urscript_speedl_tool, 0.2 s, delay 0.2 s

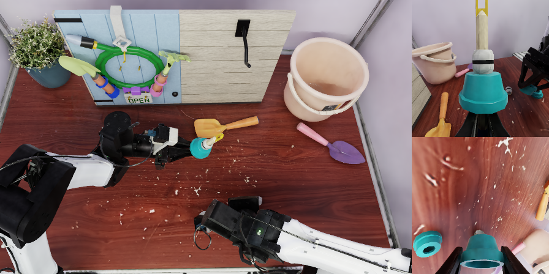R 135 785 186, 8 85 52, -12 -51 85, 43. L 8 703 312, 100 4 -3, -4 14 -99, 11. Camera 861, 5 90 44, 100 -5 0

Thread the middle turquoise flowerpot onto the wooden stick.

speedl(in_tool([-0.030, 0.060, 0.043, -0.29, 0.09, 1.24]), a=5) # right
rq_move(255) # right
speedl(in_tool([0.000, 0.000, 0.000, 0.00, 0.00, 0.00]), a=5) # left
rq_move(255) # left
